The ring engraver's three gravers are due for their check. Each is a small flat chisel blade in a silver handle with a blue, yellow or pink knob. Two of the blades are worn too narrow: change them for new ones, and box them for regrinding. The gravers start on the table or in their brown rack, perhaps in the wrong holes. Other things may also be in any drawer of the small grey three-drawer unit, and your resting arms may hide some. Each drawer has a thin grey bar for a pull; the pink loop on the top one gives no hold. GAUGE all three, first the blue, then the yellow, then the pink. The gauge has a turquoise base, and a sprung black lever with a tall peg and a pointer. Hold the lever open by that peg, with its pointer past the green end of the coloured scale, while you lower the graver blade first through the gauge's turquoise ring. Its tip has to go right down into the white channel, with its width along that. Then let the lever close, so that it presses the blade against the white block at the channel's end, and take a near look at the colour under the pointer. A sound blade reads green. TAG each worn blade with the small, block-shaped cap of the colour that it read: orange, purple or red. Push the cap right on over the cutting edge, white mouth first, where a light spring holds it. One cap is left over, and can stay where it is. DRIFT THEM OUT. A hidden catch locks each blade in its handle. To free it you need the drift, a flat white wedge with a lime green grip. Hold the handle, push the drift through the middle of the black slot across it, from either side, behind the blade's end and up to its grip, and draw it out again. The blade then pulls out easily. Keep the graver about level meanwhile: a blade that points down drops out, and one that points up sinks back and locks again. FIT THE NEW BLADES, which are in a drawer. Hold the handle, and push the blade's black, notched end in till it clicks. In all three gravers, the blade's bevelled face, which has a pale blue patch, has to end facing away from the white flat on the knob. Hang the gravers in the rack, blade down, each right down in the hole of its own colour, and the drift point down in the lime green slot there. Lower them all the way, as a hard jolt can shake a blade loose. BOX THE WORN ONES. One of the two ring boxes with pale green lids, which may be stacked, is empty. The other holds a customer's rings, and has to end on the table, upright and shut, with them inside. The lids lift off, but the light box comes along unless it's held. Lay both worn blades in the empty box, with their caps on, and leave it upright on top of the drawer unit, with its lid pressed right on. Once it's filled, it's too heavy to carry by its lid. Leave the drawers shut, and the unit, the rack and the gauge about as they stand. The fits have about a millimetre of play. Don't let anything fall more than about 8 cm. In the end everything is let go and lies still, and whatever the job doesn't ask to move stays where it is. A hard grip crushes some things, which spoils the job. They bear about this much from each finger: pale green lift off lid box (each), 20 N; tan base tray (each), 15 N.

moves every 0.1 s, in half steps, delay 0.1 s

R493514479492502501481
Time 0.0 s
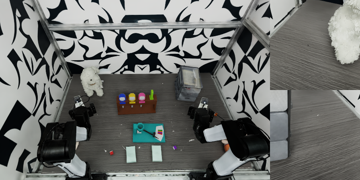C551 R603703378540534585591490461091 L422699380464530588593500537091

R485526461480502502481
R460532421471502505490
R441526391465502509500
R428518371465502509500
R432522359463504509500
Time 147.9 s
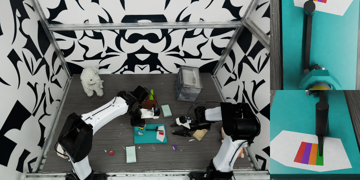C551 R557716345409542497497502600045 L513692345535594500501500400032

L500500500500500500468
L500500500500500500468
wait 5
L498498499
L497496498499500502490
L497490498
L496482495
L497472498
L496464495
L495456496
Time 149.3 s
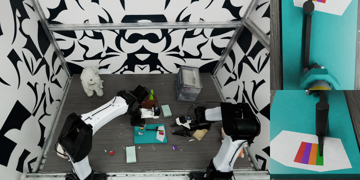C551 R557716345409542497497502600045 L513691345534594500501499400032

L495452496499500502490
L494448495
L493450492
L490450490
L489448489
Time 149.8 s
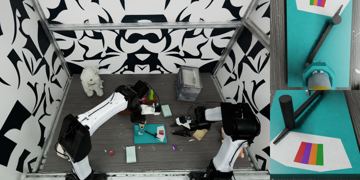C551 R557716345409542497497502600045 L513682345534594500501499400032

L490440490496500505490
L490436490
L491436493
L489440491496498505490
L485448516499490502490
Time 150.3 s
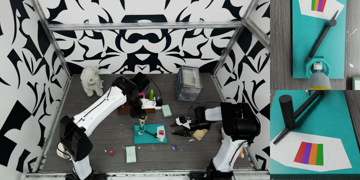C551 R557716345409542497497502600045 L513669345535594501502500400032

L478452541501480498490
L462464582505466496490
L444474618506450495490
L432482640508442493490
L431482644508440493490
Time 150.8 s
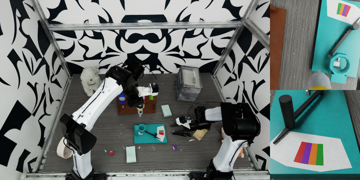C551 R557716345409542497497502600045 L509660358538592510519503402032

L439482637511444493490
L445482632511448493490
L461494599508462496490
L475506574504474498490
L488520541499488502490
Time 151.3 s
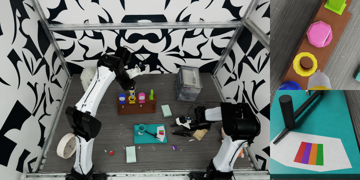C551 R557716345409542497497502600045 L498658382536590526549505413032

L498522529498494503490
L498518519
L498512516
L496502512
L494500511
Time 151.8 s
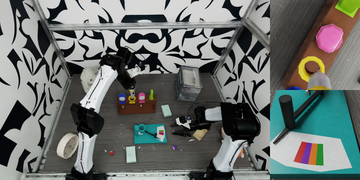C551 R557716345409542497497502600045 L499662386534591524552503415032

L494500511
L494500511
L496500512
L494500511
L497498510
L497498510
L497500508
L498498506
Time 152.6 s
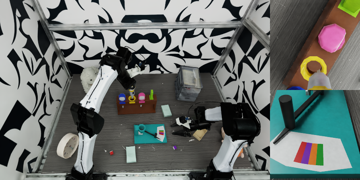C551 R557716345409542497497502600045 L498663387533591525552504415032

L499498504
hold
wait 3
L497500500
L495502504
L494504505499498502490
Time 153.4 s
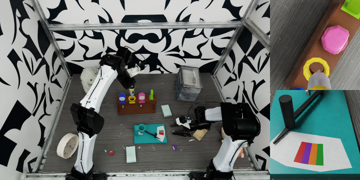C551 R557716345409542497497502600045 L498663388533591526553505415032

L492506507
L498512506
L500516503
L502514501
L503520500496500502490
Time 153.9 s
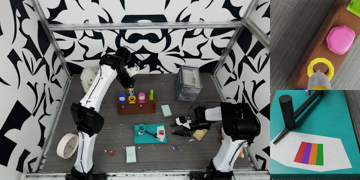C551 R557716345409542497497502600045 L497664389533591527554505416032

L503516500
L503516500496502502490
L504522498495502504490
L504526498493502502490
L504524498495502504490
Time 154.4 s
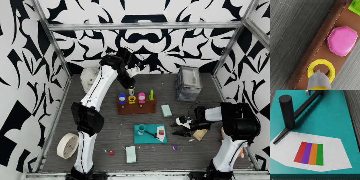C551 R557716345409542497497502600045 L498665390532591526554505416032

L505524496495502504490
L505526496495502504490
L505528496493502502490
L506530495493502502490
L508532496492502504490
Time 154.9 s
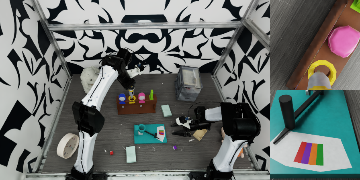C551 R557716345409542497497502600045 L498667390532591525554505416032

L506528495493502502490
L506526495493502502490
L508524493493502502490
L508524493493502502490
L508528493492502504490
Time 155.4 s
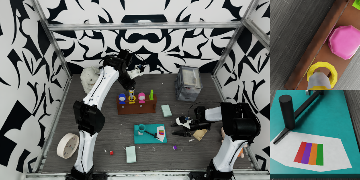C551 R557716345409542497497502600045 L498670391531592524554504416032

L508528493492502504490
L508528493492502504490
L506522492493502502490
L506516492496502502490
L505512491
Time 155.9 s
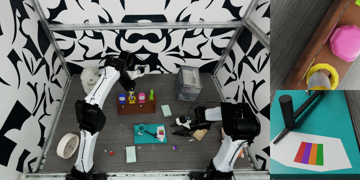C551 R557716345409542497497502600045 L498673391530593522554502416032

L506512489
L506508489
L506504489
L503502490
L501502493
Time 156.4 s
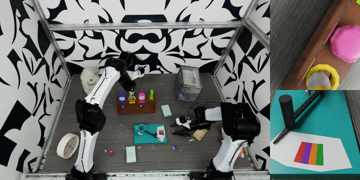C551 R557716345409542497497502600045 L498674391530593521554502416032

L501500493
L501496496
L501496496
L500494497
L500494497
L500494497
L500494497
L498494499
L498494499
L498494499
L498494499
L498494499
L500494500
L500494500
L500494500
L500494500
L500494500
hold
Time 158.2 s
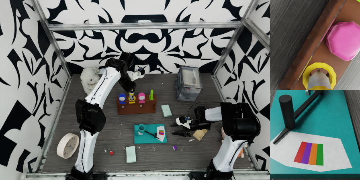C551 R557716345409542497497502600045 L498675390529594520554501416032

L500500503
L500506503497500500490
L500508503
L502510504
L505516506
L505520509
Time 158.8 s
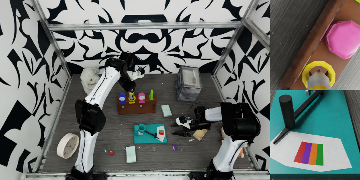C551 R557716345409542497497502600045 L498674390529594520554501416032

L505526509
L506530512
L506536512
L505540509
L504542508
L504538508
L502528507502500501490
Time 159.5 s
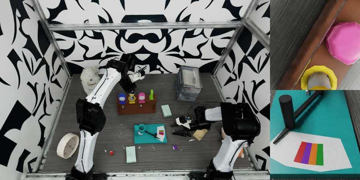C551 R557716345409542497497502600045 L499679390529594519554500416032

L502522507
L502518507
L501514506
L501518506
L501522506
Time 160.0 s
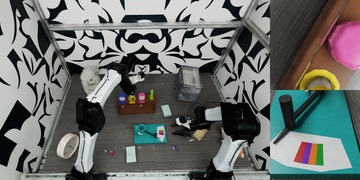C551 R557716345409542497497502600045 L498682390529594519554500416032

L501522506
L501522506
L501522506
L501520506
L501520506
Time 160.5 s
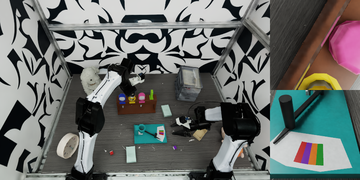C551 R557716345409542497497502600045 L499685390529594519554501416032

L501522506
L501520506
L499518504
L498516506
L498516506
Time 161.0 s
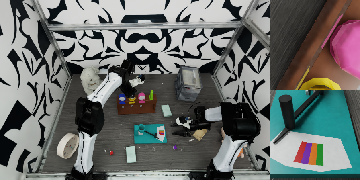C551 R557716345409542497497502600045 L499688390529594519554501416032

L499516504
L498518503
L496518502
L497514500
L499512502
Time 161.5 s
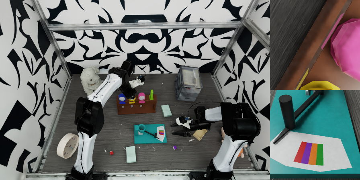C551 R557716345409542497497502600045 L499690390529594519553501415032

L499510502
L499510502
L499510502
L499508502
L499508502
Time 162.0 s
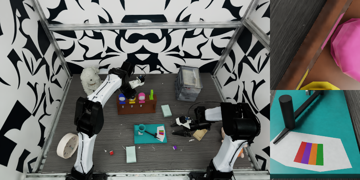C551 R557716345409542497497502600045 L499690390529594520553501415032

L499506502
L499506502
L499506502
L500506500
L499506502
L499506502
L500506500
L500506500
L500504500
L497506500
L500504500
L500504500
L500504500
L498504499
L500504500
L500504500
L500504500
L500504500
L500504500498500499514
hold
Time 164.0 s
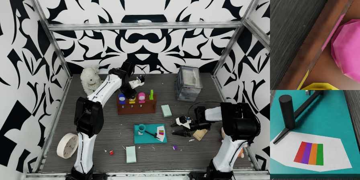C551 R557716345409542497497502600045 L499691390529594520553501415032

hold
L498504499498500499489
L498504499497500500488
L500504497497500500493
hold
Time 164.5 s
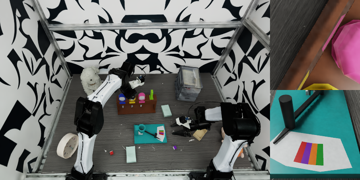C551 R557716345409542497497502600045 L499691390529594520553501415034

hold
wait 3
L500500500498500499519
L499498502500500500519
L498494499500500500510
L497490498
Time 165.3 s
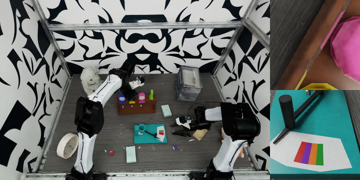C551 R557716345409542497497502600045 L498692390529594518553500415052

L494478495498500499500
L490466490497498500500
L486446492500490500500
L485434491500484500500
L494428485503456502500
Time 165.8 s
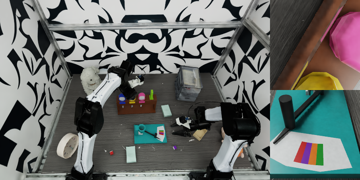C551 R557716345409542497497502600045 L497688389528594518554500416052

L504422482506432505500
L523424477512406501500
L545416474520392498500
L554430476530388488500
L550448481538384481500
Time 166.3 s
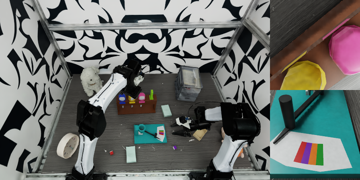C551 R557716345409542497497502600045 L502681386514595528583504445052

L536478480539394479500
L529496482536406480500
L517498491531428483500
L511490496525446487500
L503476502521466489500
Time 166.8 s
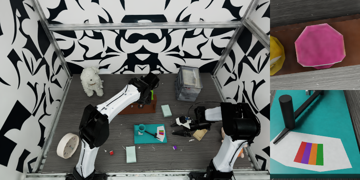C551 R557716345409542497497502600045 L512684378499590543599505491052

L500474500516478492500
L497476500514486495500
L496476499512490497500
L494476501511492496500
L494476498510494497500
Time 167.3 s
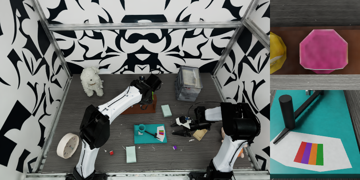C551 R557716345409542497497502600045 L512685379496588547600503502052

L496474499510496497500
L497474498510496497500
L497476498510496497500
L498478499507498498500
L500486500
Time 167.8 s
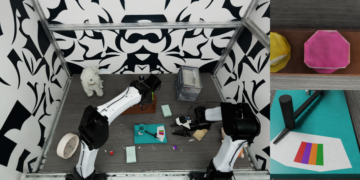C551 R557716345409542497497502600045 L512682378496587550600502504052

hold
hold
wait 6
L503500515
L506498528500504500500
L512498553502504497500
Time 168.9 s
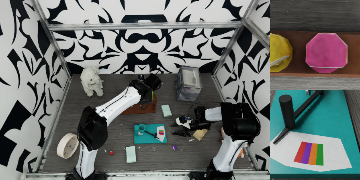C551 R557716345409542497497502600045 L512680379497585552600501505052

L513512571504506495500
L503534561
L497548540500504497500
L501544518
L507540508496504499500
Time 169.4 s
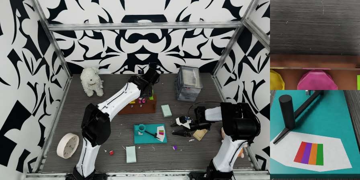C551 R557716345409542497497502600045 L513680388499583555600498505052

L505524506
L505518506
L505520506
L504520505
L504528508494504501500
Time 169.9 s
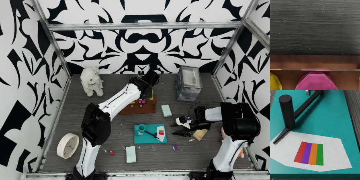C551 R557716345409542497497502600045 L513682389500583555600498504052

L503536510495502504500
L500542510494502505500
L500540510494500505500
L500534510494500505500
L499534512495500504500
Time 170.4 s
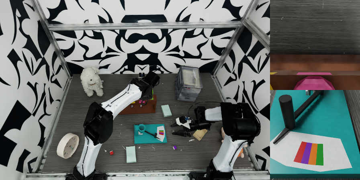C551 R557716345409542497497502600045 L514687390498585553600500504052

L498522509
L498510506
L499504504
L499506504
L499506504
L499506504
L500506503
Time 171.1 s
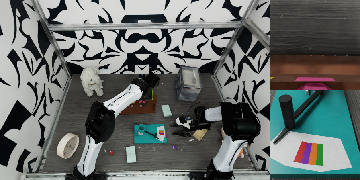C551 R557716345409542497497502600045 L514690391498586552600501504052

L500504503
hold
hold
hold
hold
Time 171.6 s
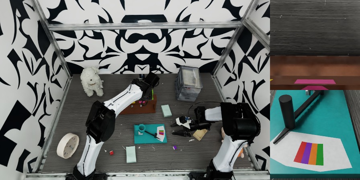C551 R557716345409542497497502600045 L514691391498586551600501503052

hold
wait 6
L498500499499500502491
L498500499500500500491
L498500499499500502490
L498504499499500502495
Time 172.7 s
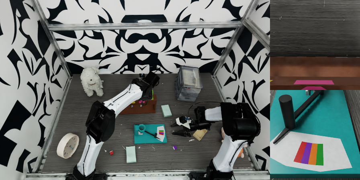C551 R557716345409542497497502600045 L514690391498586551600501503043

L498504499499500502460
L501504498500500500460
L501502498500500500461
L500502497500500500461
hold
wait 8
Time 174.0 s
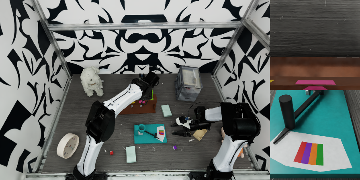C551 R557716345409542497497502600045 L514690391498586551600501504040

R489490501500504500488
R479478504500508503488 L498500496499500502490
R452448493501512506493 L498492496
R427418486504514508500 L496486495
R407396473507514511500 L496476495
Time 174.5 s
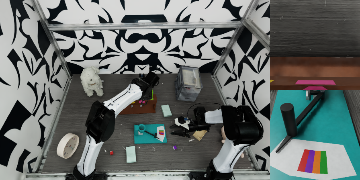C551 R554713342409542499500503600034 L514690391498586551600501504040

R401388471509516515500 L495466494498500503490
R416406475506514512500 L495454494
R429424480505514509500 L496446495
R455448496505512506500 L495446494
R470466499506508505500 L495448494
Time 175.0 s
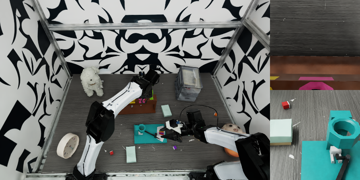C551 R537697331407537501500499600034 L513685391497586551600501504040

R485478509505508504500 L495450494
R493484509506506502500 L495450494
R495486509509506502500 L495446494
R495486509510504503500 L495442491
R495488509510504503500 L495438491503500500490
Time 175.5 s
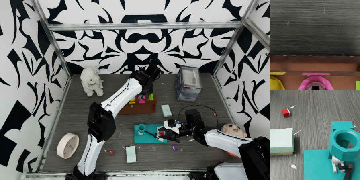C551 R535695331407536502503501600034 L513677391497586551600501504040

R495488509510502503500 L496434489504500498490
R495488506509502502500 L496432489508500496490
R498490506506502502500 L497424490512500494490
R498494503 L496432492512500494490
L495428491513500493490
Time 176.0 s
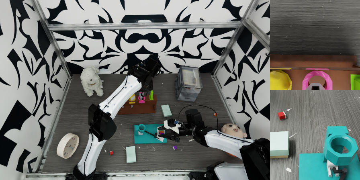C551 R534693332407535505504497600034 L513670390498586551600500504040

L496426489515498491490
L495428484515498491490
L494422449513498493490
R501504498 L491418420512496494490
R501504498 L494420381509496495490
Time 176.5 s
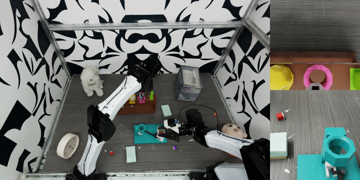C551 R534693332406535506505496600034 L513667387498585553600500504040

L491428349502496497490
L491460339
L492484354504494495490
L489510377504492495490
L495518399506494495490
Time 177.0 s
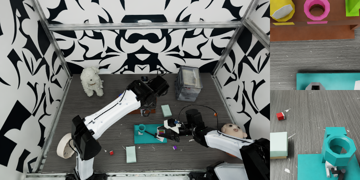C551 R534693332406535505505496600034 L514664359499587550600502499040

L498510440509494492490
L496500472512494491490
L496484499513492490490
L494476508512492491490
L494470508512494491490
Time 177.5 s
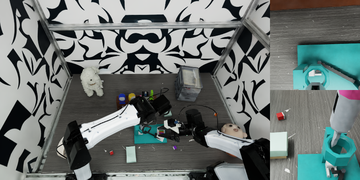C551 R534693332406535505505497600034 L514673344497588547600504498040

L494466508512494494490
L494466505512494494490
L492466507512494494490
L492466507509496495490
L492466507509496495490
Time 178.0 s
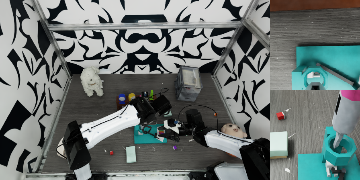C551 R534693332407535505505497600034 L514673344497588548600503499040

L494468505509496495490
L496474502508498496490
L498482503
L500492503
hold
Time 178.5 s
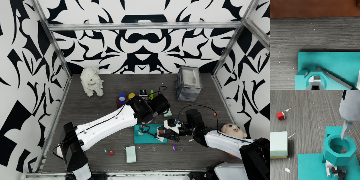C551 R534693332407535505505497600034 L512670345498586552600501501040

hold
hold
hold
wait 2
R510516497501494498500
R518532496502488494500
